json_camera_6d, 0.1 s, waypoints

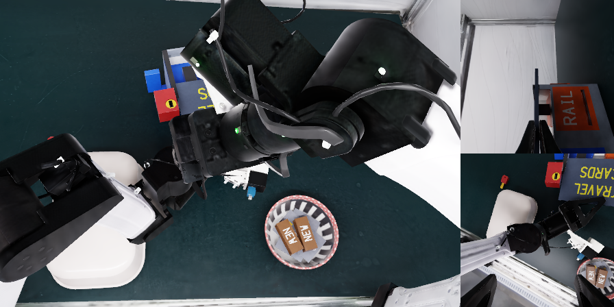R -23 -7 462, -44 15 89, 86 -22 46, 80. L 11 -60 694, 60 -70 40, -10 43 90, 4. Camera 714, 9 -43 -90
{"right": {"position": [-0.023, -0.007, 0.462], "rotation": [-0.268, -0.963, 0.031, 0.858, -0.223, 0.462], "gripper": 0.080}, "left": {"position": [0.011, -0.060, 0.694], "rotation": [0.798, 0.573, -0.189, -0.096, 0.431, 0.897], "gripper": 0.004}}

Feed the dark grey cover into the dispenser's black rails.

{"right": {"position": [-0.024, -0.006, 0.463], "rotation": [-0.268, -0.963, 0.036, 0.861, -0.223, 0.457], "gripper": 0.080}, "left": {"position": [0.010, -0.072, 0.700], "rotation": [0.813, 0.553, -0.180, -0.090, 0.426, 0.900], "gripper": 0.000}}
